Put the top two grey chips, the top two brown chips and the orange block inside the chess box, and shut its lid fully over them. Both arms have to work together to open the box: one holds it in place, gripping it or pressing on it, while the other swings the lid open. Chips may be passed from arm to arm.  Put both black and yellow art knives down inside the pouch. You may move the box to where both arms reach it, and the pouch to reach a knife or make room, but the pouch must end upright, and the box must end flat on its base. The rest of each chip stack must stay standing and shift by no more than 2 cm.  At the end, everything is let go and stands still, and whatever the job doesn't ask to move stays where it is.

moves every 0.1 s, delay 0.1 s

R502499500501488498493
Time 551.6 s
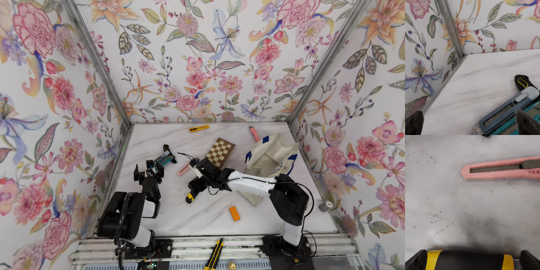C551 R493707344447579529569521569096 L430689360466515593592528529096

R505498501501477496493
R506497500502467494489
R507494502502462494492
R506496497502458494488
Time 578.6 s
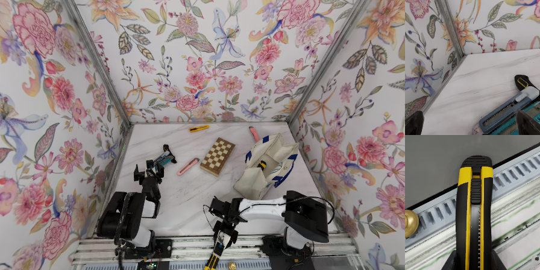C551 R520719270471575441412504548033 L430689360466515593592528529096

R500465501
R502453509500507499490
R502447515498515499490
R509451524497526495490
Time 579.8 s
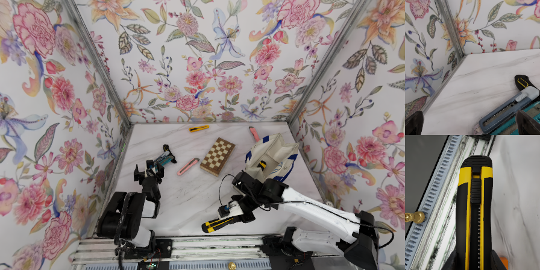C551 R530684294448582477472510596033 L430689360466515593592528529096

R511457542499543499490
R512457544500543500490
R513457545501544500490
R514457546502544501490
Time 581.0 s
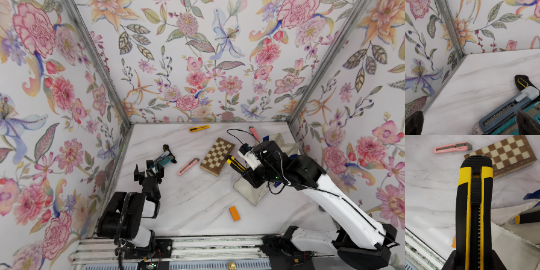C551 R547652330467586540584506554033 L430689360466515593592528529096

R532482546503546504490
R534486544503545504490
R535487544503545504490
R537490543503545504490
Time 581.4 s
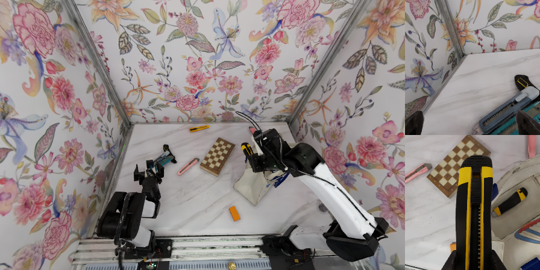C551 R558648342489586549599508508033 L430689360466515593592528529096

R538492542504545504490
R539494540504545504490
R539496539505545504490
R540498539505545505490
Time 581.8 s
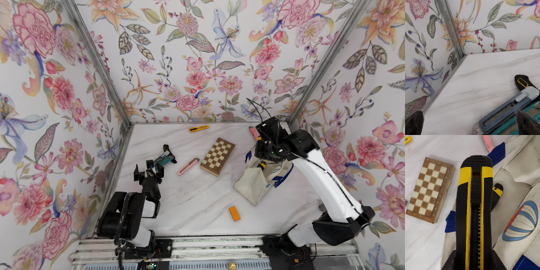C551 R569648352508587549593510466033 L430689360466515593592528529096

R541501539506544505490
R530500529506532503490
R518499519506520501490
R508496511506510500490
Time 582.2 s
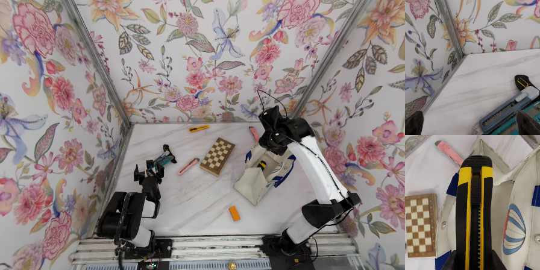C551 R579650360521587544576514436033 L430689360466515593592528529096

R504494511506505499490
R504494511505504499490
R504494511505503498490
R503495511504502499490
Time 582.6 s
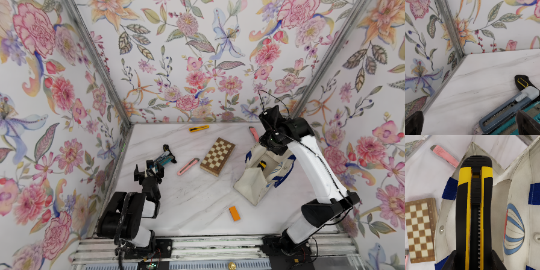C551 R579648360522587545573516434033 L430689360466515593592528529096

R501498509503501499490
R499500508
R500500505
R500500503
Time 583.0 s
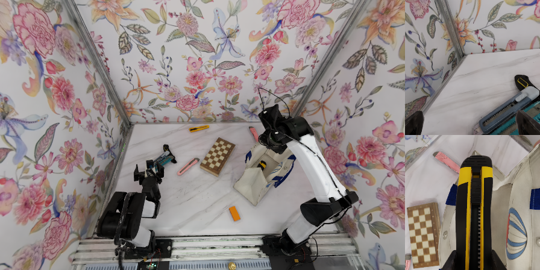C551 R579648362523585547573516433033 L430689360466515593592528529096

hold
hold
hold
hold
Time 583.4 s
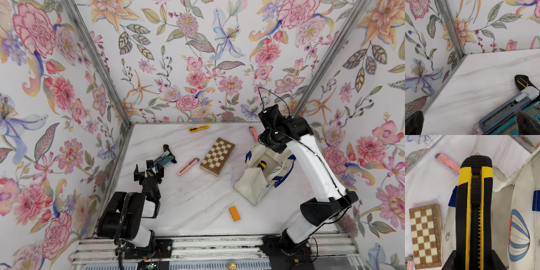C551 R580648362523585547573517433033 L430689360466515593592528529096

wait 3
R499514498497500501490
R499528497494500503490
R499539495491501505490
R497538495492501507490
R495533495494501509490
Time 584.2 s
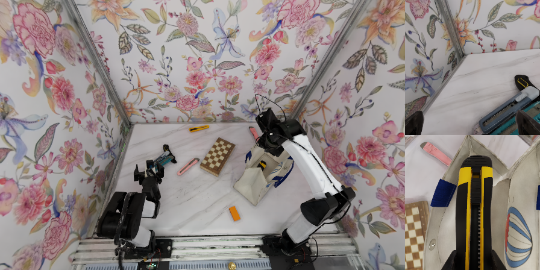C551 R581660362525589537572509431033 L430689360466515593592528529096

R494532494494500510490
R494532493493501511490
R494532493493501512490
R495533493493500511490
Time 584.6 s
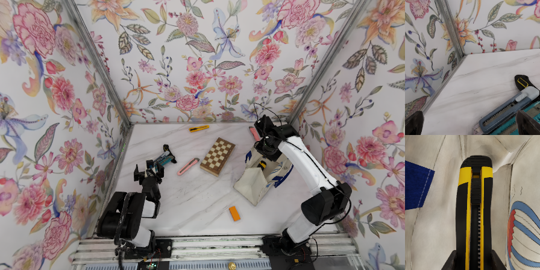C551 R581673361520594528570506429033 L430689360466515593592528529096

R495536493492500511490
R493534493493499511490
R492533494493499510490
R491532495494498510490
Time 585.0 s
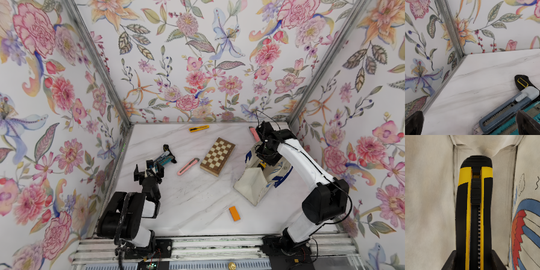C551 R582684360514597520567506426033 L430689360466515593592528529096

R491532496494498510490
R492532498494498509490
R492529499495498509490
R492525499496498508490
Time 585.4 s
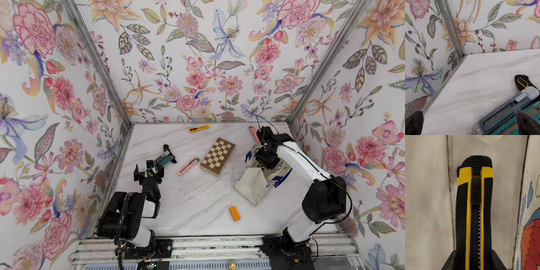C551 R582692360509598517567507426033 L430689360466515593592528529096

R493517498496498506490
R493515497497498506490
R493514496497498506490
R493515494496498506490
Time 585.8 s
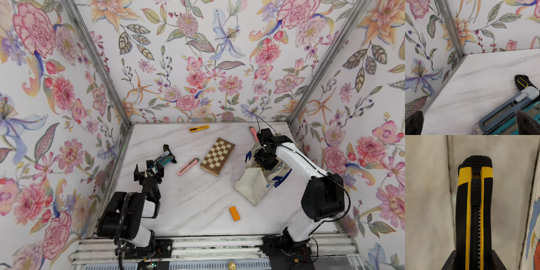C551 R581696361505598517567509426033 L430689360466515593592528529096

R493514494496498506490
R493515494496498506490
R492517493496498506490
R493516491495498506490
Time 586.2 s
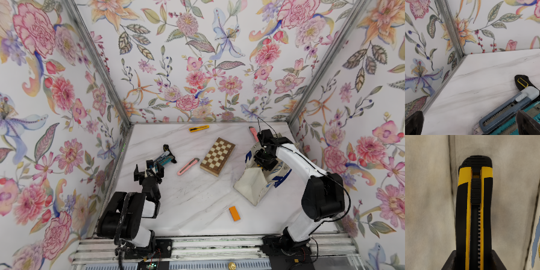C551 R581699362503598519567512426033 L430689360466515593592528529096

R493513489494498506490
R493511487493498505490
R493510486493498505490
R493510486492498505490
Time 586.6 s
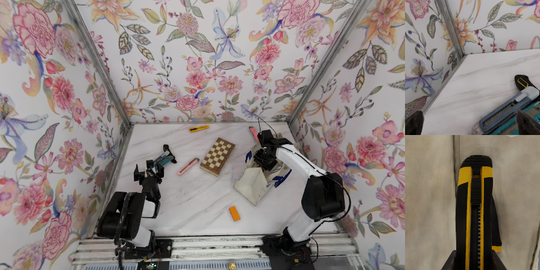C551 R581700363502598520567514427033 L430689360466515593592528529096

R493510485492498505490
R493509486492499504490
R493509486492499504490
R494509486493499504490
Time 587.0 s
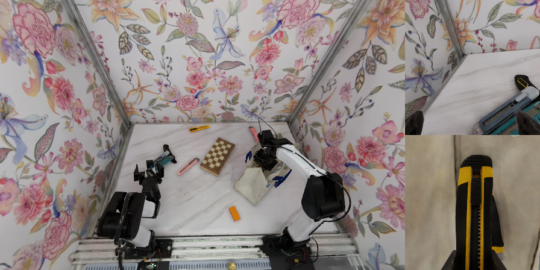C551 R581700363501598520567514427033 L430689360466515593592528529096

R494509487493499503490
R496508488494499502490
R498504492495500501490
R500502494
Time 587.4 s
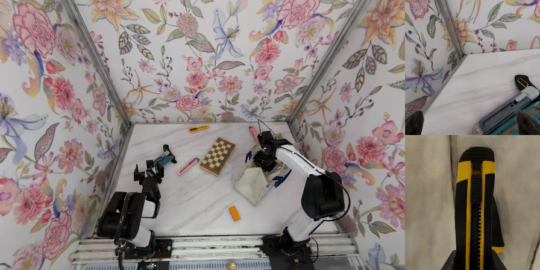C551 R580702361498599516567513427033 L430689360466515593592528529096

R501500497
R502499499
R503498501
R503497503502500498490
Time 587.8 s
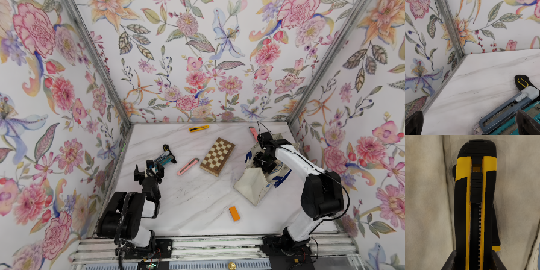C551 R580703359496599512567511427033 L430689360466515593592528529096

R503497504503500498490
R503497504503500498490
R503497504503500498490
R502497504503500498490
R502497504503500498490
R502497504
R501497505
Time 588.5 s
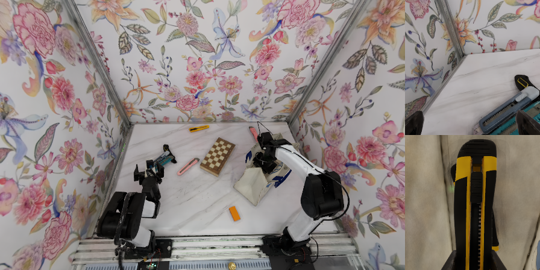C551 R580703359497599511567510427033 L430689360466515593592528529096

R501497505
R500497505
R500497505
R500497505
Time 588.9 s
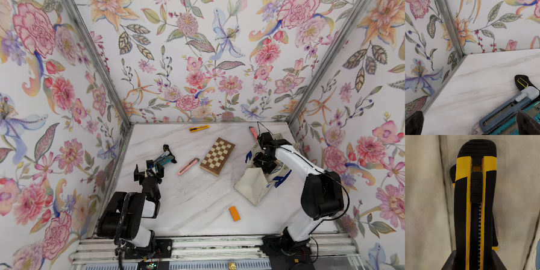C551 R580703359498599511567510427033 L430689360466515593592528529096

R499497505
R499497505
R499497504
R499497504
R500497503
R500497503501500501514
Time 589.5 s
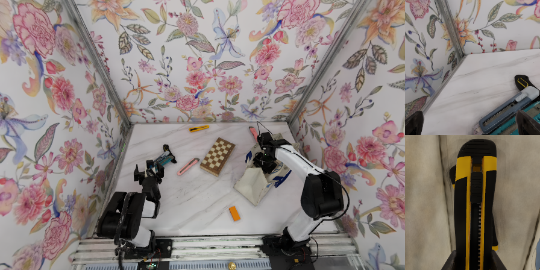C551 R580703359498599512567510427033 L430689360466515593592528529096

R500497502501500501513
R500497502501500501511
R500497502
R500497501
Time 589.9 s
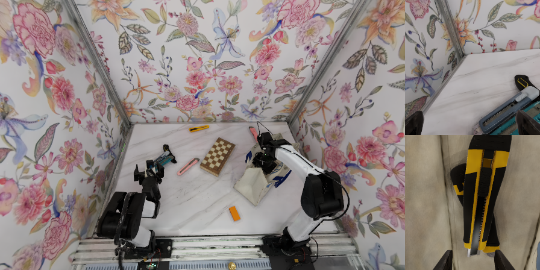C551 R580703359498599513567510427045 L430689360466515593592528529096

R500498501
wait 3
R499499501
R499485503502500497500
R500472505504500494500
R502458503505501491500
R502452497505501489500
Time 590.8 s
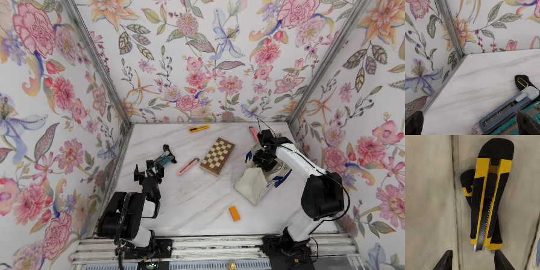C551 R579695362500598518568513428045 L430689360466515593592528529096

R503447494506502487500
R505445493507502487500
R507443494510502486500
R508443495511502486500
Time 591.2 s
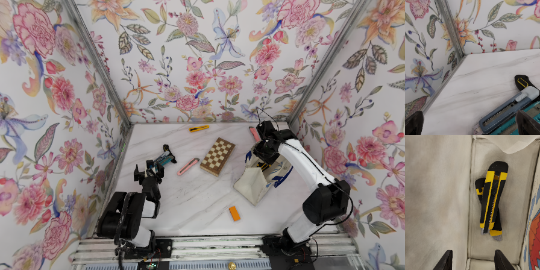C551 R578679363507596528570515430045 L430689360466515593592528529096

R509445496514503485500
R511447498516503484500
R521457485516502492500
R531464473516500501500
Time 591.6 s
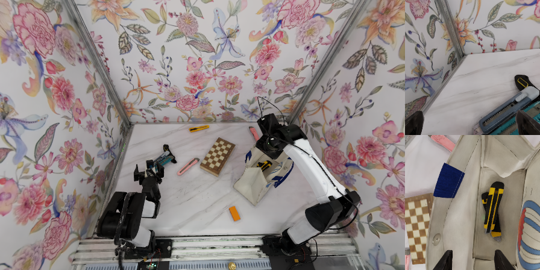C551 R577660362515589544572521434045 L430689360466515593592528529096

R539475458518498509500
R541483452521497514500
R533499454525496516500
R525509460528495517500
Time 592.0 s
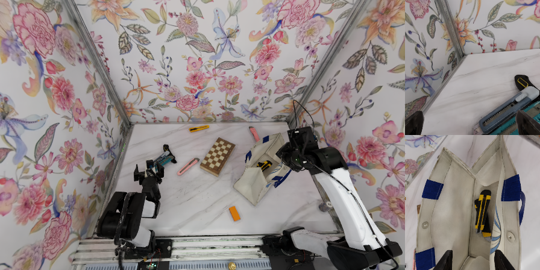C551 R594651342507577563566544439045 L430689360466515593592528529096

R517525472531496517500
R511532481535497516500
R500521499527495511500
R493502511518492506500
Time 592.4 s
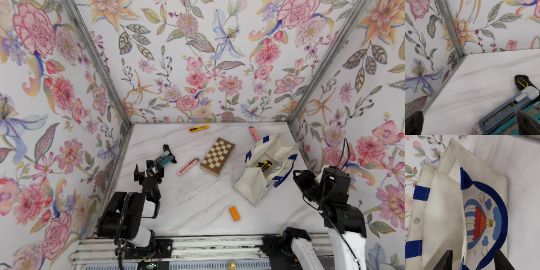C551 R603662328502559580554567449045 L430689360466515593592528529096

R490486520511490502500
R495490517507493500500
R498496513504496500500
R500498511502498500500
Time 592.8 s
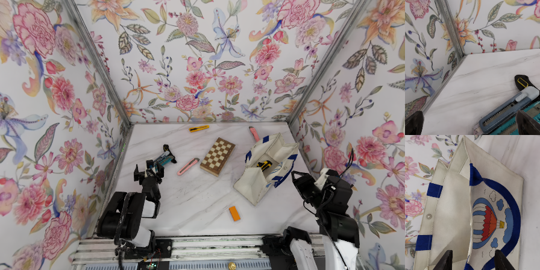C551 R601661329495550586555574460045 L430689360466515593592528529096

R501500508
R502502505
R501502502
R501502500
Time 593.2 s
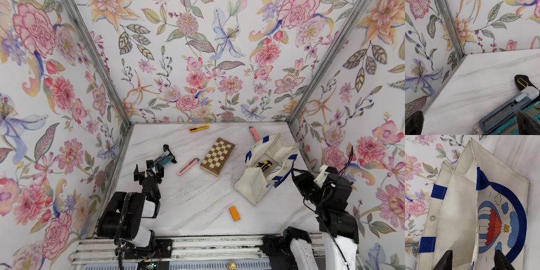C551 R601660332493548587555575463045 L430689360466515593592528529096

R500502500
R500502499
R500502499
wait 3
R501507509
R500511517
R500513522
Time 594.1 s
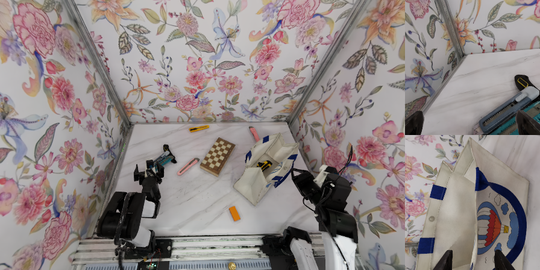C551 R601662333493549587555574462045 L430689360466515593592528529096

R501509522
R502502519504502500500
R502498517505502499500
R501498514504501499500
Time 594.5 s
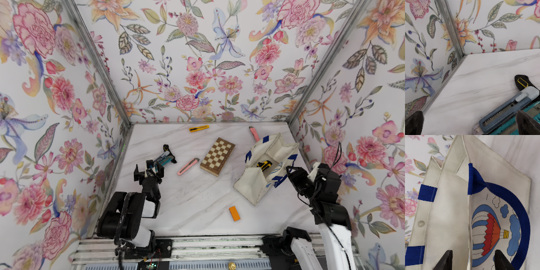C551 R600667338492551585555573461045 L430689360466515593592528529096

R501498513503501500500
R501498509
R500499509
R499499509
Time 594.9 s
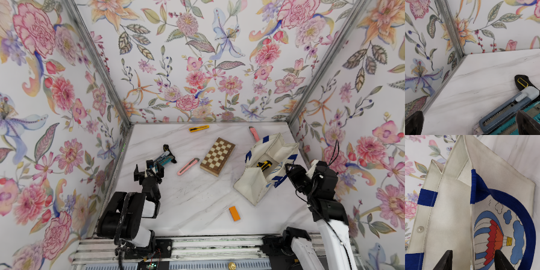C551 R601668341493550586555574461045 L430689360466515593592528529096

R499501510
R499500508
R500498505
R500496503
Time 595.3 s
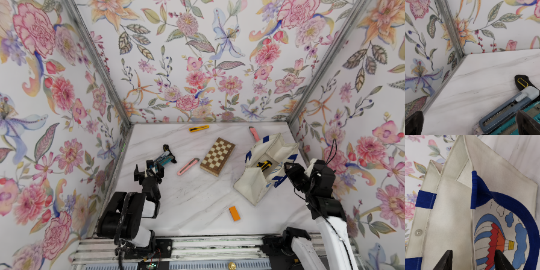C551 R600669344493550586555574461045 L430689360466515593592528529096

R500496502
R500497501
R500498501
R499498501
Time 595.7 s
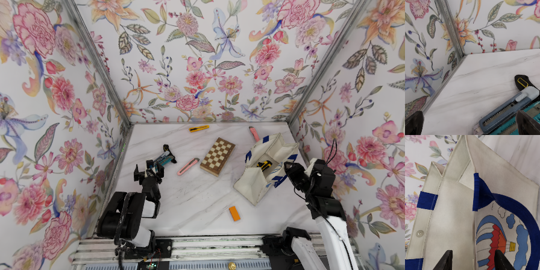C551 R601668344493549587555574462045 L430689360466515593592528529096

hold
hold
hold
hold
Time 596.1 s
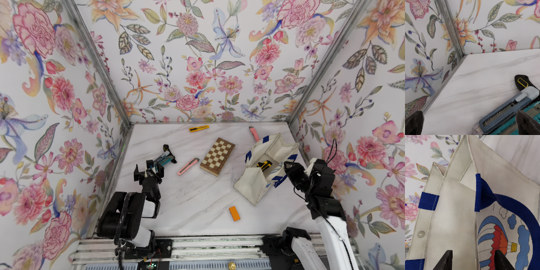C551 R600668344493549587555575462045 L430689360466515593592528529096

R500500499500500500460
R500500499500500500460
R500500500500500500477
hold
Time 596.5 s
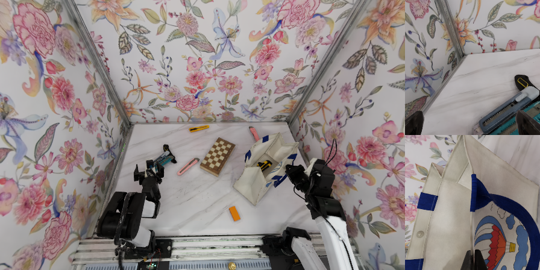C551 R601668344494549587555574462005 L430689360466515593592528529096

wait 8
R508496505500499500496
R516493510501498500496
R523490516501496499496
R526488521501494499496
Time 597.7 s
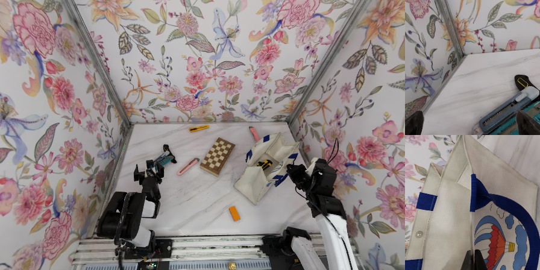C551 R603668346493550586554574461005 L430689360466515593592528529096

R529488525502492499496
R531488527503491499496
R521489520503492498496
R519491521503491498496
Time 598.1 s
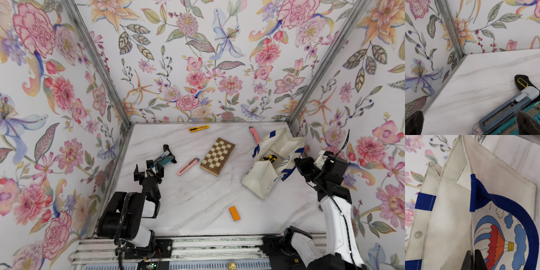C551 R615668355490552585556574462005 L430689360466515593592528529096

R520491523503491499496
R521490524503492500496
R523490528503492500496
R522489530503492499496
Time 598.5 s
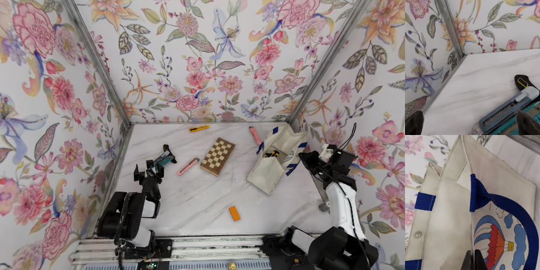C551 R622668362485552584558573465005 L430689360466515593592528529096

R520489527503492500496
R520489530503492500496
R519489532503492500496
R516489529503492500496
